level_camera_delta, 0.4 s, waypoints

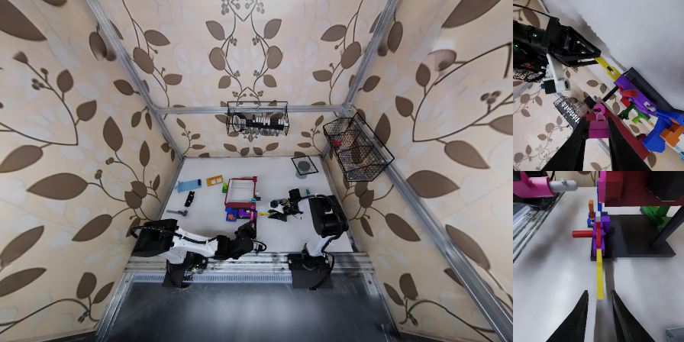R 62 859 379, -86 51 2, 3 2 100, 30. L -37 774 300, 40 35 85, -69 73 2, 27. Camera 896, -2 77 64, 100 2 0

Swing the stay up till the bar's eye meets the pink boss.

R500500500500500500470 L501500500500500500473
